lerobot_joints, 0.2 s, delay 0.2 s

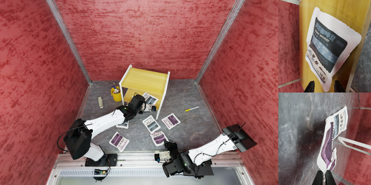R joints 109 69 27 -46 54 -2, 84 -120 78, 77 26 -58, 54 22 81, 3. L joints -46 85 58 -8 -17 67, 335 26 191, 74 -36 -56, -58 8 -81, 25. Camera -128 53 863, 64 0 -77, -1 -100 -1
{"right_j1.pos": 109.0, "right_j2.pos": 69.4, "right_j3.pos": 26.6, "right_j4.pos": -46.3, "right_j5.pos": 54.1, "right_j6.pos": -2.4, "right_grip.pos": 3, "left_j1.pos": -45.8, "left_j2.pos": 85.0, "left_j3.pos": 57.6, "left_j4.pos": -8.0, "left_j5.pos": -16.7, "left_j6.pos": 67.3, "left_grip.pos": 28}

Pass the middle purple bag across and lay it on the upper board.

{"right_j1.pos": 95.9, "right_j2.pos": 50.6, "right_j3.pos": 33.7, "right_j4.pos": -43.9, "right_j5.pos": 46.2, "right_j6.pos": -35.8, "right_grip.pos": 0, "left_j1.pos": -39.6, "left_j2.pos": 58.6, "left_j3.pos": 37.5, "left_j4.pos": -1.7, "left_j5.pos": 13.7, "left_j6.pos": 87.9, "left_grip.pos": 45}
